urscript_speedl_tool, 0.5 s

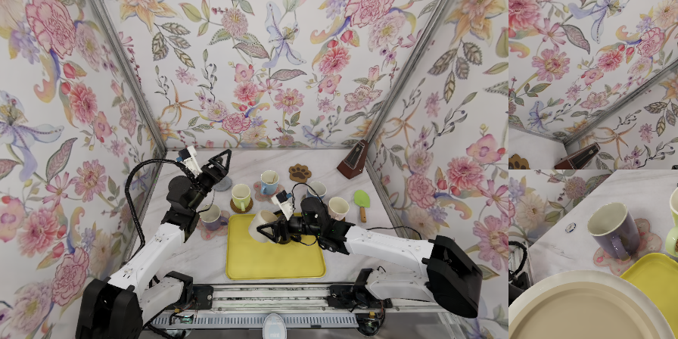R 39 677 344, -89 37 25, 42 52 74, 84. L -102 498 489, 50 -20 84, 41 -80 -43, 89. Camera 860, 0 75 66, 100 0 0

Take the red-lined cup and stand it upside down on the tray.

speedl(in_tool([-0.071, -0.034, 0.070, -0.09, -0.19, -0.41]), a=5) # right
rq_move(130) # right
speedl(in_tool([0.002, 0.001, 0.000, 0.00, 0.00, 0.00]), a=5) # left
rq_move(0) # left
